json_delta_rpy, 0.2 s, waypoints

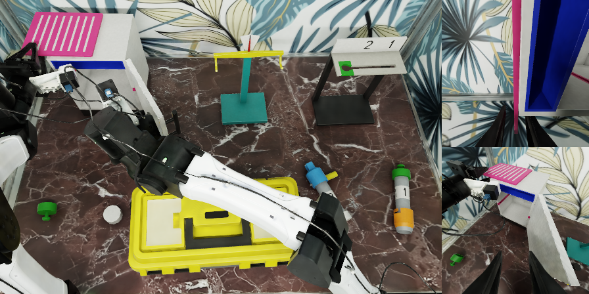R 358 192 246, 75 40 -53, 48 -88 0, 41. L 548 417 244, 100 -6 0, 0 -1 -100, 29. Camera -3 -2 843, 45 0 -89, -1 -100 0

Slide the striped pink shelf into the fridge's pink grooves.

{"right": {"position": {"x": 0.0, "y": 0.0, "z": -0.1}, "grip": 0.42}, "left": {"position": {"x": 0.0, "y": 0.0, "z": -0.2}, "grip": 0.00}}
